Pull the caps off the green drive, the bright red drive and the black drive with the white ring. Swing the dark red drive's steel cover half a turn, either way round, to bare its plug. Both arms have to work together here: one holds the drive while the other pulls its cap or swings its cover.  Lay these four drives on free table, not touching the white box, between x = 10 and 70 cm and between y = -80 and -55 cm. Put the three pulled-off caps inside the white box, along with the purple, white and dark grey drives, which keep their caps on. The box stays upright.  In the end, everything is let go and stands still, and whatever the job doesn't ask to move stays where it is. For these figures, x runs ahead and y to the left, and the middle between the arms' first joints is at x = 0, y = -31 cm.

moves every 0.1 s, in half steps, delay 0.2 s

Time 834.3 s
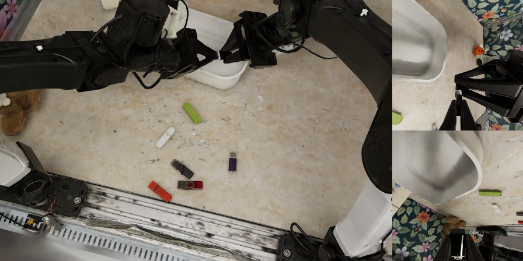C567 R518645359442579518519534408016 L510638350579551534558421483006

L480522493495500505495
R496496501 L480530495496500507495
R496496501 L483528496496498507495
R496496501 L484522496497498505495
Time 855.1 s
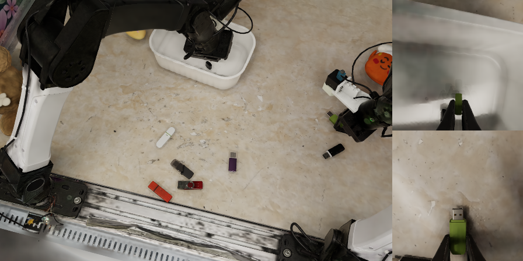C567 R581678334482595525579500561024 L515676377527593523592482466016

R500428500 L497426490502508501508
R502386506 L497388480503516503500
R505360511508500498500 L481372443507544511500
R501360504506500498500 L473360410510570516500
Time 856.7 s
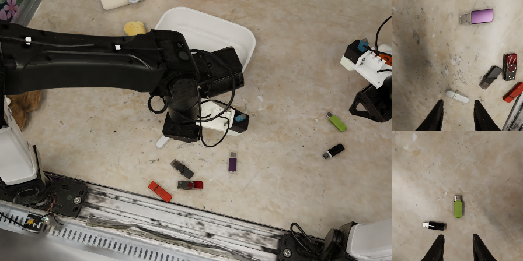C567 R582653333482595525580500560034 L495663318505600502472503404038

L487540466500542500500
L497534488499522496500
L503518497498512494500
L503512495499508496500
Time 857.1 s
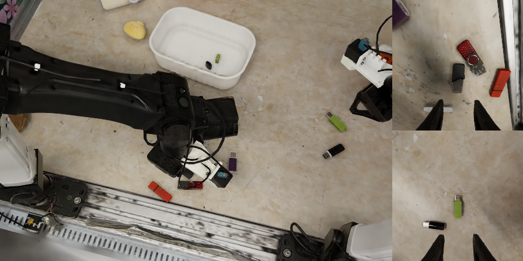C567 R581653333482595525580500560034 L490671308498600501441500419038

L498508494498506499500
L493506496
L490506494497504503500
L488506493497504503500
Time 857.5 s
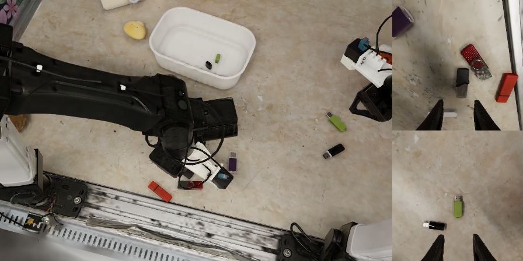C567 R581652333481595525580500561034 L491672308502600502439503421038

L490504494
L493502496
L499500496
L501498496
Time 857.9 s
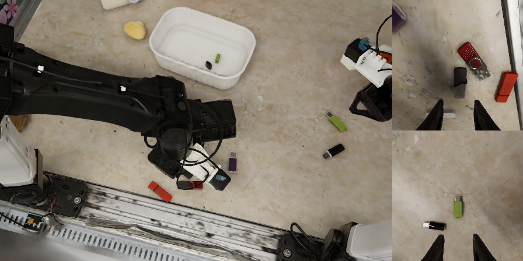C567 R581652333481595525579500561034 L490673308500600502438502422038

L499498496
hold
hold
hold
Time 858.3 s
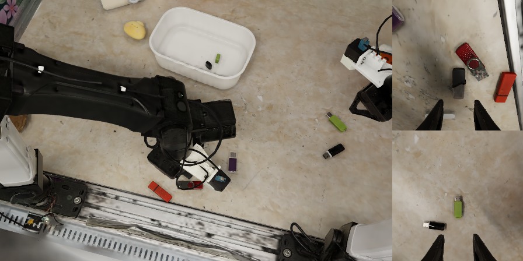C567 R581652333481595525579500561034 L490673307500600501437501422038

hold
L500506500
L501514502
L501524502
L505530503502498499500
L507534502
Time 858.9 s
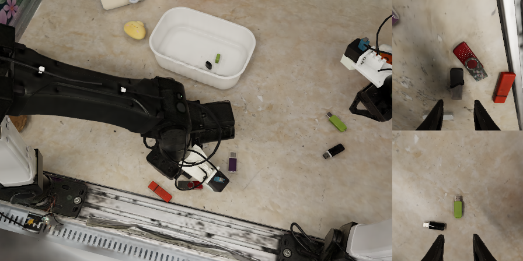C567 R581652333481595525579500561034 L489674307500600500437500422038

L507538502
L503534503
L501528504501498502500
L499524504
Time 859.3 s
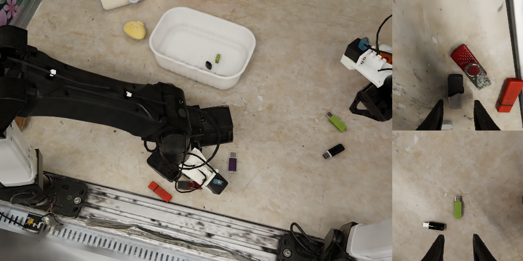C567 R581652334481595525579500561034 L489678307500600500437500422038

L497522503499498504500
L494520500
L496518499500498506500
L496516499499498504485
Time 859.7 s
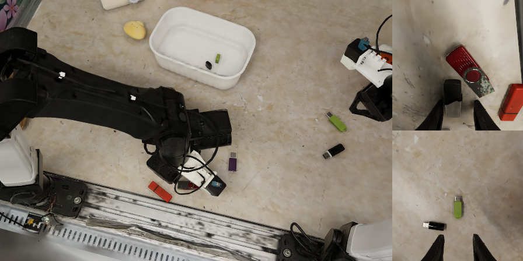C567 R581652334481595525579500561034 L488681307499600500437499422038

L496516499499498504485
L494516500500498506492
L491516496500498506500
L491516496500498506500
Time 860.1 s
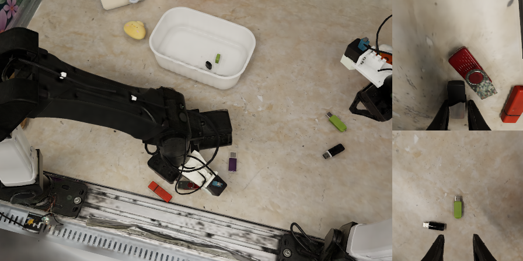C567 R581652334481595525579500561034 L489681307500600501437500422024

L491516498500498506500
L490514501500498506476
L490512501500498506476
L498488499499498502484
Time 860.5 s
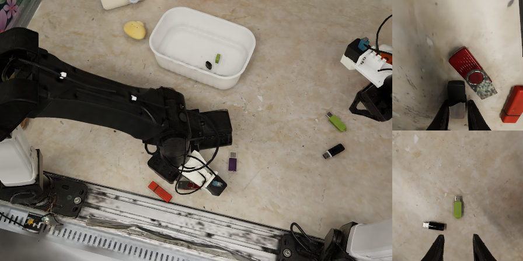C567 R581652334481595525579500561034 L489681307500600501437500422020

L506466500499498498484
L507444525499494498484
L514424552500490494490
L524406599503484489490
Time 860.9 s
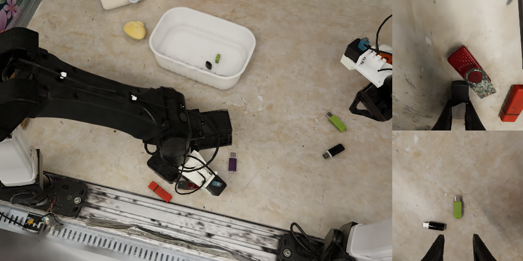C567 R581652334481595525579500561034 L488680307498600500438499422016

L523396630505480486490
L522396647507480486490
L518404650507482488490
L513418645506484492490
